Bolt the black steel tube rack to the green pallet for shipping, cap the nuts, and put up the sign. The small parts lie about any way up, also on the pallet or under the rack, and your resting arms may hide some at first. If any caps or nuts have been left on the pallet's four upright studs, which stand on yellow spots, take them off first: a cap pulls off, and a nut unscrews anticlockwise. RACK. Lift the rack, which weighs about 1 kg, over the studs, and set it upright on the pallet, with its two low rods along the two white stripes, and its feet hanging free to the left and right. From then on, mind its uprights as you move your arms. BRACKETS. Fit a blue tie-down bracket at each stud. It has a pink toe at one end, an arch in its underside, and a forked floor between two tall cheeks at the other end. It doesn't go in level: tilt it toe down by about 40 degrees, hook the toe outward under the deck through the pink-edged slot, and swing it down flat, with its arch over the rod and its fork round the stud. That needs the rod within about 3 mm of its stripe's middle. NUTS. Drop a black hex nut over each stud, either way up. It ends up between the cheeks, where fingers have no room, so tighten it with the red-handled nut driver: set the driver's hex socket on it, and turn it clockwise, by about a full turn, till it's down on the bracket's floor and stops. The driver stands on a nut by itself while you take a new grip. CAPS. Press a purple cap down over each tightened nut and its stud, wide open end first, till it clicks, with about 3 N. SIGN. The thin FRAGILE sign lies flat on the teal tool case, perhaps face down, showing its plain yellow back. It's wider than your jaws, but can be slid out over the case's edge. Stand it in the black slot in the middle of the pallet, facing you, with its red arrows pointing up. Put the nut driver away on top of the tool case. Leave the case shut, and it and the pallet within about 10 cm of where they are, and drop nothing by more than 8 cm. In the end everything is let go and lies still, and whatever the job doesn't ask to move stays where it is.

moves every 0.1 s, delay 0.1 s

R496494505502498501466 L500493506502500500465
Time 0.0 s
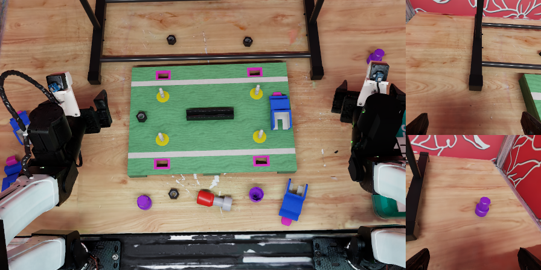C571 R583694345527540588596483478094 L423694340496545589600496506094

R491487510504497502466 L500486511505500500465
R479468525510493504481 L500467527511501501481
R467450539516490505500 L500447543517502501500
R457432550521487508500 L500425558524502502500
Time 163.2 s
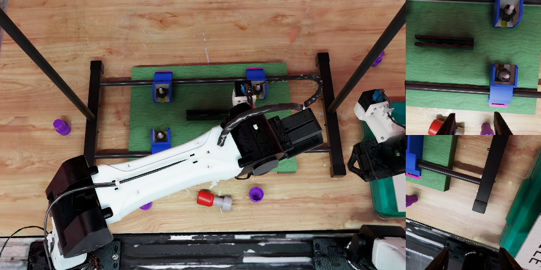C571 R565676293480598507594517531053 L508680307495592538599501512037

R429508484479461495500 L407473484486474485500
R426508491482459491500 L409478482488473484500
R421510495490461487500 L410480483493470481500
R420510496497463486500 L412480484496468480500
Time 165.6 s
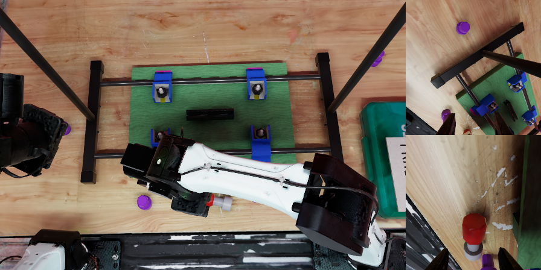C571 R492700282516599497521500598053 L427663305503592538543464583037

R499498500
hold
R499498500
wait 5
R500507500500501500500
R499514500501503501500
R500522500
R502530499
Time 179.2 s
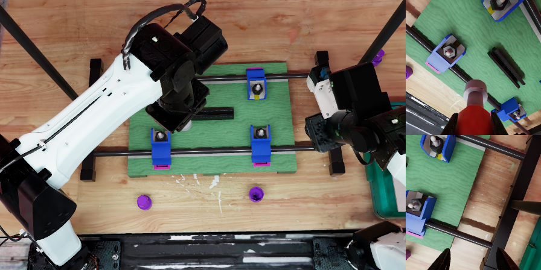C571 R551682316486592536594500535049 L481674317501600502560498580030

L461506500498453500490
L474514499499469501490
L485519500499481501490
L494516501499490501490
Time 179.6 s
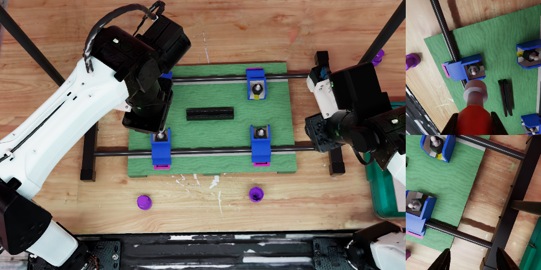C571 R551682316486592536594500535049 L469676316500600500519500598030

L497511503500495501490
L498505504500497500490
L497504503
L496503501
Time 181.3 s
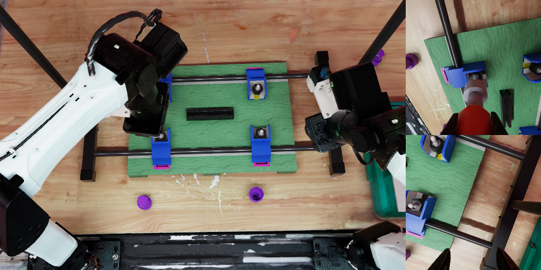C571 R551682316486592536594500535049 L468680316499600499514501599030

L505509501
L505507501
L505504502
L505501502
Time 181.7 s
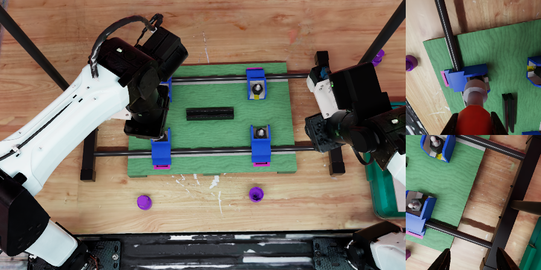C571 R551682316486592536594500535049 L468682316499600499514501599030

L505501502
L505501501
L505501501
L504501501
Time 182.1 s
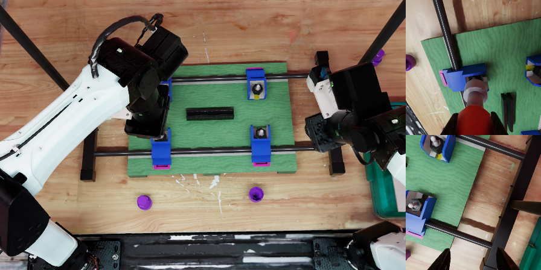C571 R551682316486592536594500535049 L468682316500600500514500599030

L503501500
L502501500
hold
hold
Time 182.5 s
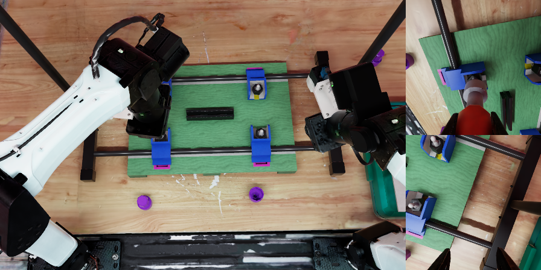C571 R551682316486592536594500535049 L469682316500600500514500599030

hold
L501504500
L502506500
L501509500
L500510499
L500507500
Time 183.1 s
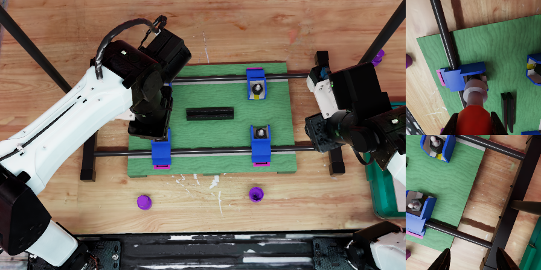C571 R551682316486592536594500535049 L469684316500600500514500599030

L500504501
hold
hold
hold
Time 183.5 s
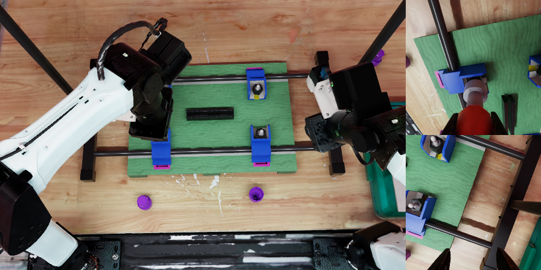C571 R551682316486592536594500535049 L469685316500600500514500599030

L499504500
L500507500
L500509500
L500510500
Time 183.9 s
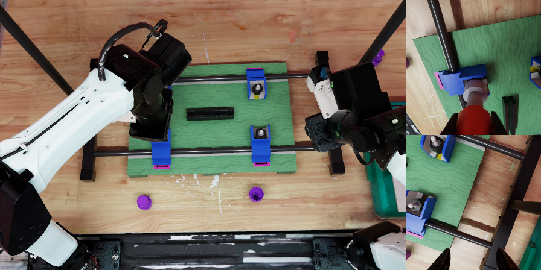C571 R551682316486592536594500535049 L469686316500600500514500599030

L500507500
L499504500
L499504500500516501490
L499506500500533501490
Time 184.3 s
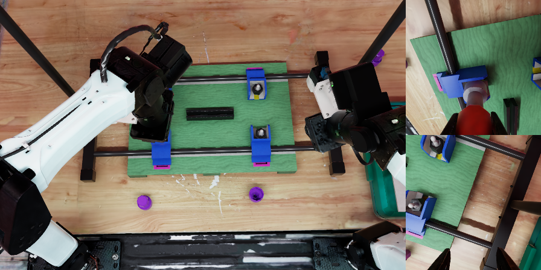C571 R551682316486592536594500535049 L469687316500600500515500599030

L499507500501545501490
L499507499501550501490
L499505499500551500490
L499503499500552500490
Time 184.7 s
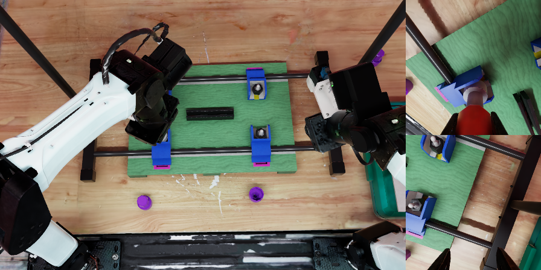C571 R551682316486592536594500535049 L469689316500600500549500587030

L499503499500553500490
L498503499500554500490
L498503500500564500490
L498503499500573500490
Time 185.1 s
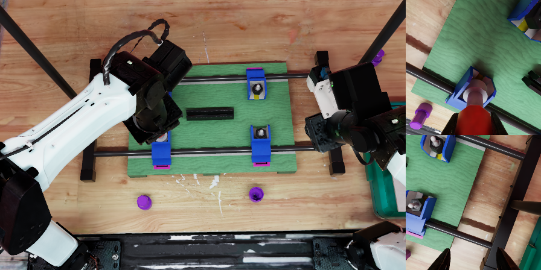C571 R551682316486592536594500535049 L469690315499600500584501554030

L498503499500580500490
L499503499500583499490
L499503500500584499490
L499503500499584499490
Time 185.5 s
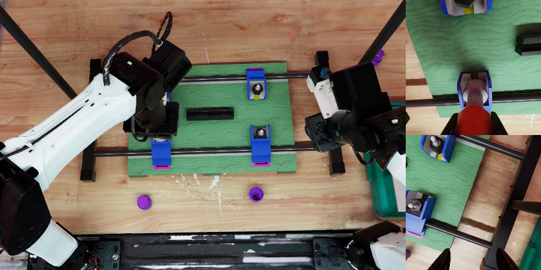C571 R551682316486592536594500535049 L468690315498600501599502484030

L499503501499584499490
L499503501499584499490
L499503501499584499490
L500503501498584499490
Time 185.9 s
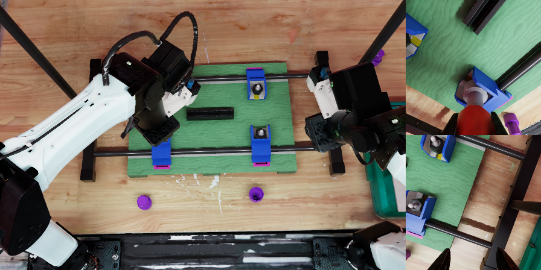C571 R551682316486592536594500535049 L467691316498600502550503414030

L500503501498584499490
L501503501498584499490
L501503500498584500490
L501503500498584500490
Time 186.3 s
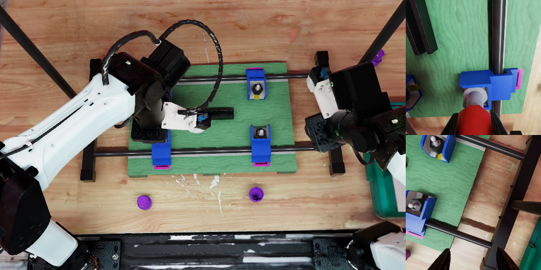C571 R551682316486592536594500535049 L467691317498600503484502401030

L501503499497579500490
L502503499497573500490
L501503499497552500490
L501503498497532499490
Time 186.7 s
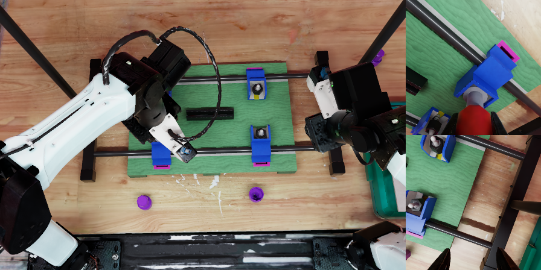C571 R551682316486592536594500535049 L467691318499600503419501441030

L500502498497517499490
L500502498497509499490
L500502498497505499490
L500502498497503499490
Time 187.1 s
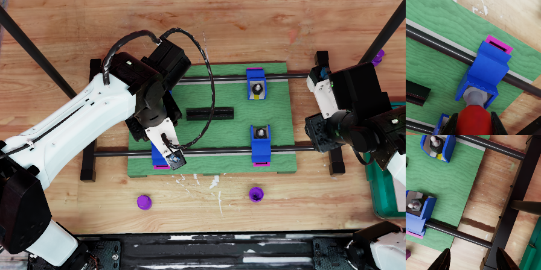C571 R551682316486592536594500535049 L467691318499600503412501453030

L500502498497502499490
L500502498497501499490
L500502498497500500526
L500502498498499500526
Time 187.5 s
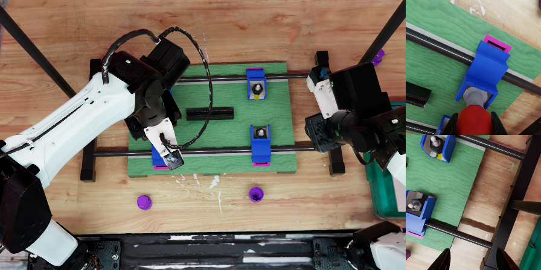C571 R551682316486592536594500535049 L467692318500600501411500455036

L500501498499499500519
L501496499
L501494500
L500495500
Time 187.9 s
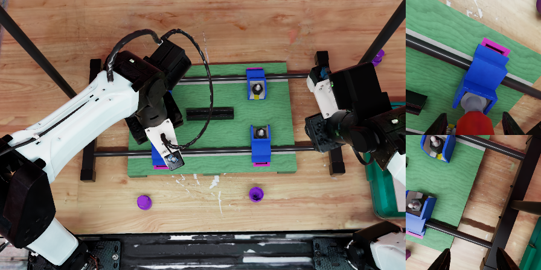C571 R551682316486592536594500535049 L467693317499600499411498455055

L500495500501481499500
L499495500501462499500
L499495499501440499500
L498495499501426499500
L499496499501418499500
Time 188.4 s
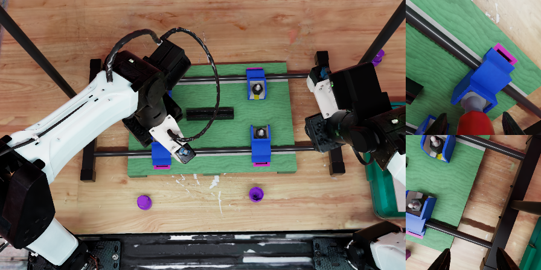C571 R551682316486592536594500535049 L467693317499600499438498422055

L498497498501415499500
L498498498501414499500
L499498498501413499500
L500498499501413499500
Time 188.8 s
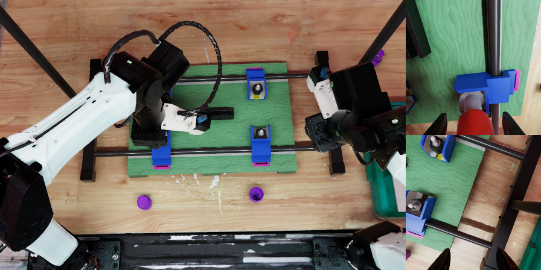C571 R551682316486592536594500535049 L467692316499600499513499401055

L501498499501413499500
L501498499501413500500
L502498499502413500500
L502498500502413500500
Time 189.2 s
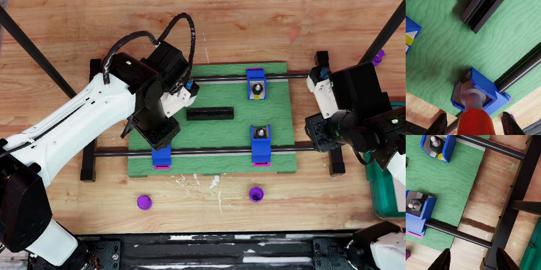C571 R551682316486592536594500535049 L467693315499600498575499434055

L503498500502413500500
L503498501502413500500
L503498502502413501500
L504498502502414501500
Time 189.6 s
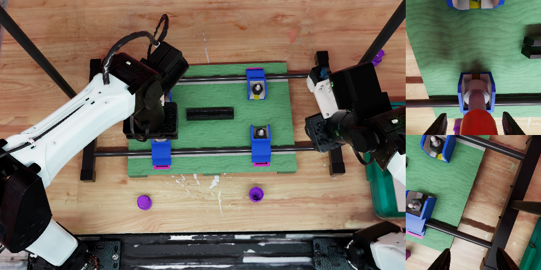C571 R551682316486592536594500535049 L468693315500600497598501520055

L504498503503414501500
L504498504503420501500
L504498505503425501500
L503497505503448501500
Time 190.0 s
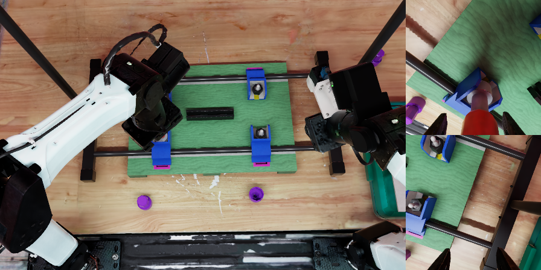C571 R551682316486592536594500535049 L468693314500600497562503578055

L503497506503468501500
L503498505504484501500
L503498505504492501500
L503498505504496501500
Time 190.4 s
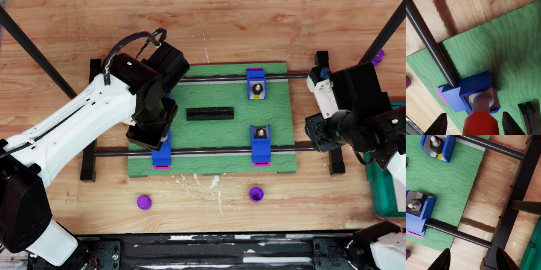C571 R551682316486592536594500535049 L468693314500600496533503594055

L503498506504498501500
L502497506504499501500
L501498506503500501500
L500498506
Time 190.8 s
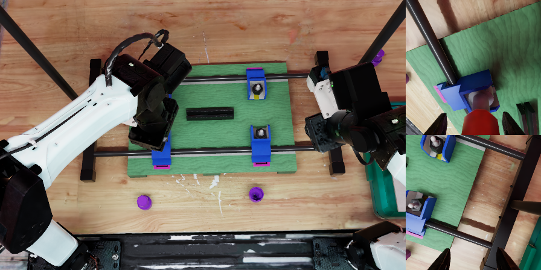C571 R551682316486592536594500535049 L469692315500600498530502595055

L500498504
L500499502
hold
hold
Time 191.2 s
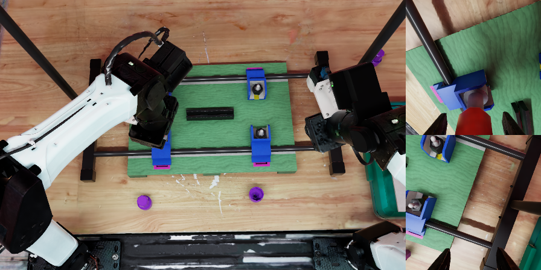C571 R551682316486592536594500535049 L469692316500600500530500596055

hold
hold
L500501499500501500463
L500501499500500500463
L500501499500500500479
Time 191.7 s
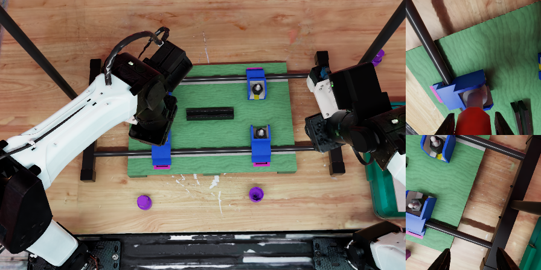C571 R551682316486592536594500535049 L469692316500600500530500595034

L500501499500500500489
L500501499500500500489
L500501499500500500489
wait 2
L499501499500519500490
L499502499500538500490
L498502498500559501490
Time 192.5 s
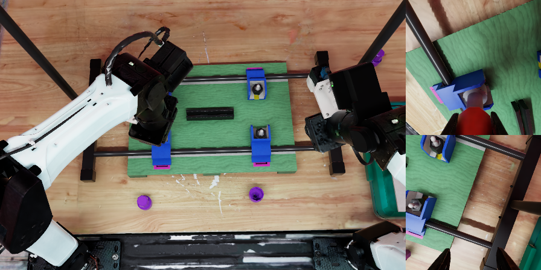C571 R551682316486592536594500535049 L469692316499600500541500591030

L498502498500573501490
L497502498500581501490
L497502499500584500490
L497502499500586500490
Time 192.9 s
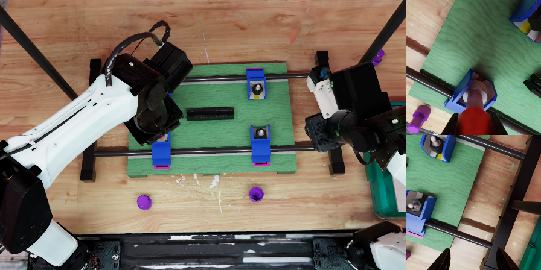C571 R551682316486592536594500535049 L469692315498600500590501543030

L497502499500586500490
L498502499500586500490
L498502500499586500490
L498502500499586500490
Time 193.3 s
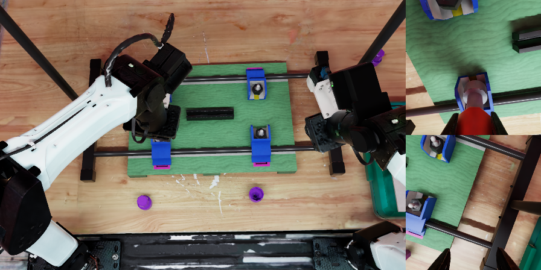C571 R551682316486592536594500535049 L468692315498600502593503463030

L499502501499586499490
L499502501499586499490
L499502502498586499490
L499502502498586500490
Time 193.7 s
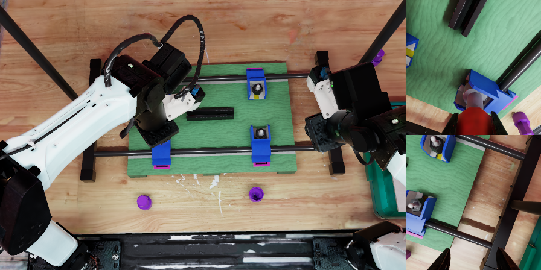C571 R551682316486592536594500535049 L467692316498600502546503411030

L500503501498586500490
L500503501498586500490
L501503501498586500490
L501503501497580500490
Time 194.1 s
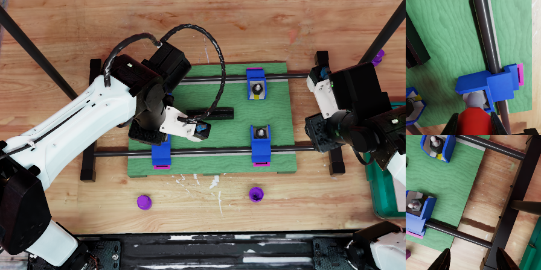C571 R551682316486592536594500535049 L467692317498600503457502410030

L502504500497574500490
L500500500500500500490
L500500500500500500490
hold
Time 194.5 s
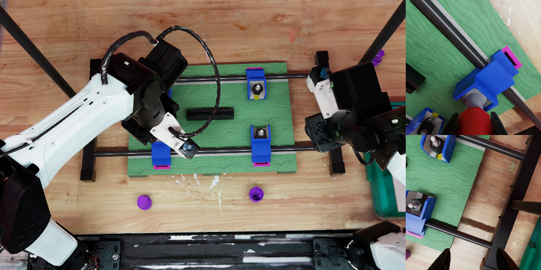C571 R551682316486592536594500535049 L467692317501600502436502423030

hold
hold
L500501501500512500490
L501501501500523500490
L500500500500500500490
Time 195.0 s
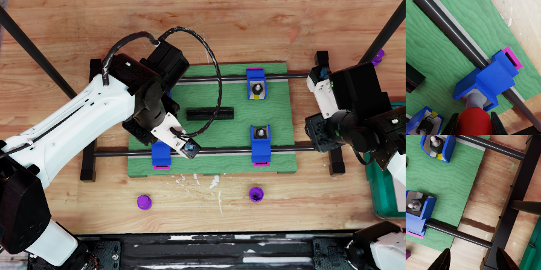C571 R551682316486592536594500535049 L467692317500600502436502424030

L500500500500500500490
hold
hold
L499499500500497500490
